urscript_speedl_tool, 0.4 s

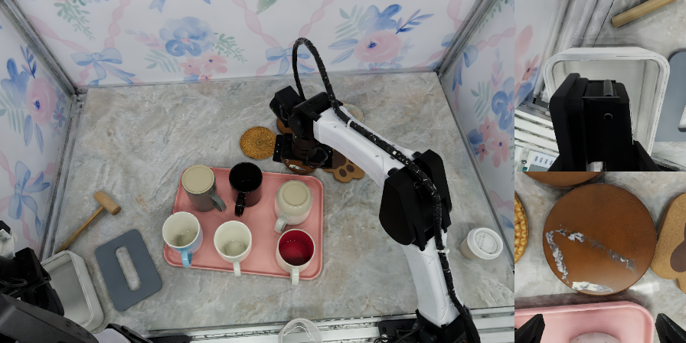R 111 771 427, 5 99 13, 98 -2 -17, 92. L -455 715 116, -1 100 1, 86 0 51, 44. Camera 834, 0 89 46, 100 0 0

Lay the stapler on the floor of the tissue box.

speedl(in_tool([0.000, 0.000, 0.000, 0.00, 0.00, 0.00]), a=5) # right
rq_move(0) # right
speedl(in_tool([0.000, -0.001, -0.001, 0.00, 0.00, 0.01]), a=5) # left
rq_move(149) # left
